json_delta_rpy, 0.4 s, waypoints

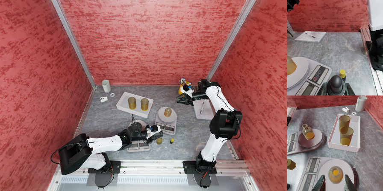R 368 -185 239, 9 88 -46, 99 -11 0, 25. L 155 -50 166, 18 -96 -24, -98 -16 -8, 22. Camera -129 55 872, 65 0 -76, 0 -100 0

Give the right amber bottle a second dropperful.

{"right": {"position": {"x": 0.3, "y": -0.1, "z": -0.5}, "rotation": {"roll": 0.0, "pitch": 0.1, "yaw": -0.1}}, "left": {"position": {"x": -1.0, "y": 4.4, "z": -12.9}, "rotation": {"roll": -1.2, "pitch": 0.5, "yaw": 2.5}, "grip": 0.10}}
